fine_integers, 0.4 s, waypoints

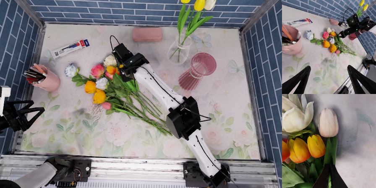R 444 48 25, 26 11 -96, 37 -93 0, 4. L 236 380 196, 59 -59 -54, -35 -80 49, 92. Camera 146 -9 747, 26 0 -96, 3 -100 1
44417,4816,2507,-30003,-5830,-4236,402,23595,37986,19556,23133,-1865,9583,9200

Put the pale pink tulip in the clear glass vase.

48159,6151,9050,-28839,-5529,-7899,0,23617,38002,19582,23133,-1865,9583,9200
